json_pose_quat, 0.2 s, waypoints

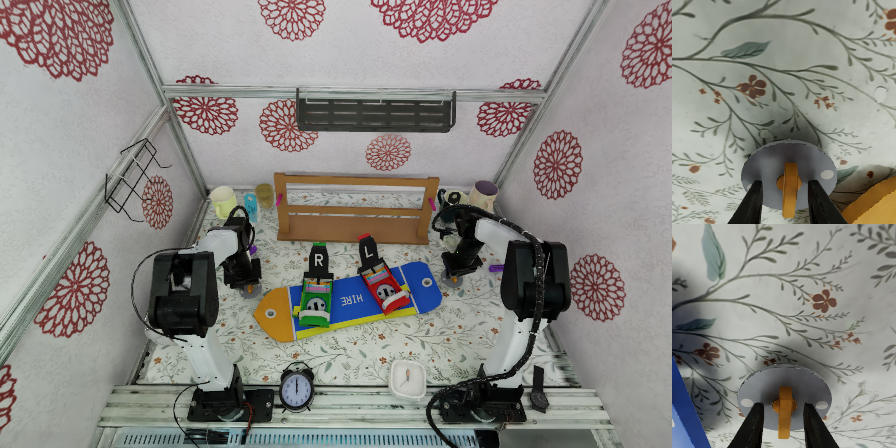R 358 -319 39, 0 0 -100, 22 -97 0, 29. L 315 318 39, 0 0 -100, 23 -97 0, 32. Camera -140 60 876, 64 -1 -77, 0 -100 1
{"right": {"position": [0.358, -0.319, 0.039], "rotation": [0.001, 0.994, 0.112, -0.002], "gripper": 0.029}, "left": {"position": [0.315, 0.318, 0.039], "rotation": [0.000, 0.993, 0.115, 0.001], "gripper": 0.032}}

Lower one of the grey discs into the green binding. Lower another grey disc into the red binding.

{"right": {"position": [0.357, -0.319, 0.038], "rotation": [-0.002, 0.993, 0.114, -0.003], "gripper": 0.000}, "left": {"gripper": 0.000}}
